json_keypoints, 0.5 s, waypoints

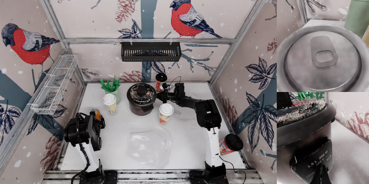R 520 -47 99, 24 95 -22, 95 -28 -16, 0. L 367 377 46, 92 18 -34, 19 -98 0, 61. Camera -105 87 908, 63 0 -77, 0 -100 0
{"right": {"points": [491.3, -160.1, 125.5, 510.5, -43.8, 101.0, 529.5, -49.3, 97.8]}, "left": {"points": [255.9, 355.6, 86.9, 374.3, 337.6, 45.6, 358.8, 417.0, 45.9]}}

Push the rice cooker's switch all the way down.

{"right": {"points": [493.8, -156.1, 102.6, 514.3, -40.0, 78.1, 533.2, -45.7, 75.0]}, "left": {"points": [256.0, 356.1, 82.6, 370.4, 357.8, 41.4, 362.8, 397.2, 41.4]}}
